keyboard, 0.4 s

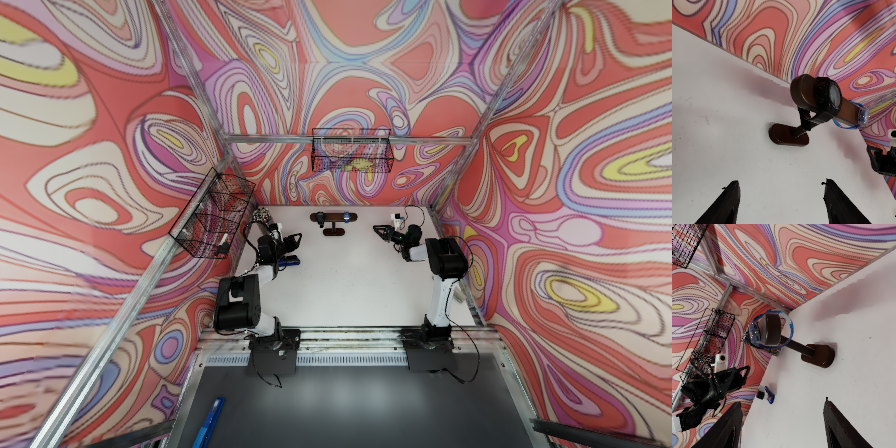R 206 768 578, -87 4 50, 26 89 37, 56. L -191 750 515, 47 29 83, 73 -66 -18, 55. Camera 896, 0 78 62, 100 0 0

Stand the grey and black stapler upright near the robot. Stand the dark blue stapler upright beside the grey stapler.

R> d42 f5 s35 e10 l12 x1 L> a11 f7 s11 k3 e3 j15
